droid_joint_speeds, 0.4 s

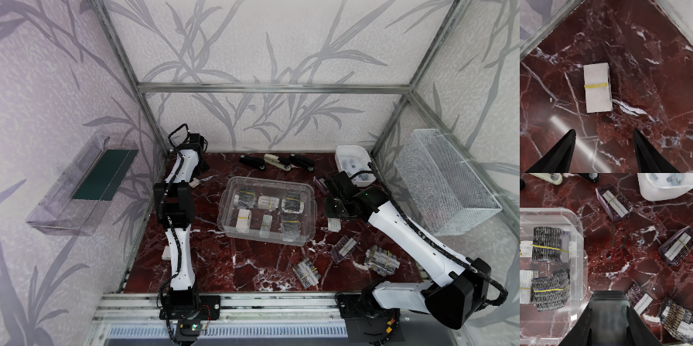R joints 29 75 69 -61 17 34, 278 -200 187, 46 -7 -88, -14 -99 0, 31. L joints 2 131 118 -59 -15 -43, 517 365 89, 28 27 -92, 73 -69 2, 67. Camera -120 76 883, 63 -1 -77, -1 -100 1

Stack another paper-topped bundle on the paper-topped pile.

[0.00, 0.00, 0.00, 0.00, 0.00, 0.00, 0.76, 0.06, 0.23, 0.27, -0.06, -0.02, -0.08, 0.27]
